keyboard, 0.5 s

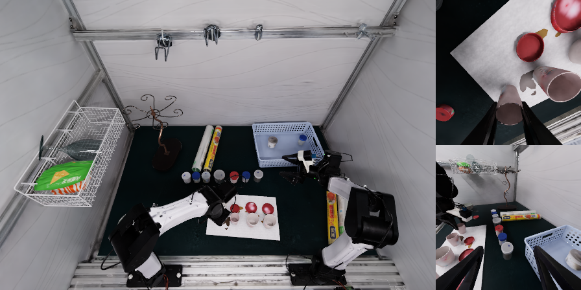R 278 734 465, -94 9 33, 33 0 94, 78. L -7 851 291, 10 99 13, 78 0 -63, 38. Camera 905, -1 78 62, 100 1 0

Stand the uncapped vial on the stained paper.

R> a1 L> a1 f3 z33
